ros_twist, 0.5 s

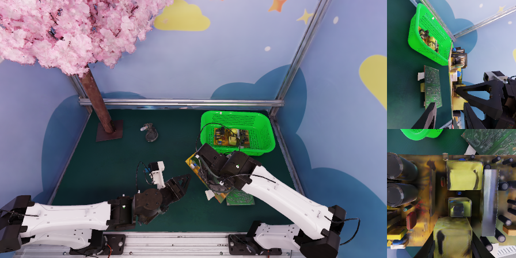R 181 -119 227, 39 15 -91, -65 -66 -39, 37. L 170 -35 240, 73 -65 -22, -14 -45 88, 36. Camera -125 -54 879, 63 -1 -77, 0 -100 1

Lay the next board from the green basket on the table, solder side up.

right_twist: {linear: {x: 0.000, y: 0.000, z: -0.001}, angular: {x: 0.00, y: 0.00, z: 0.00}}
right_gripper: {position: 0.000}
left_twist: {linear: {x: -0.018, y: -0.015, z: -0.009}, angular: {x: -0.08, y: 0.00, z: 0.00}}
left_gripper: {position: 0.036}
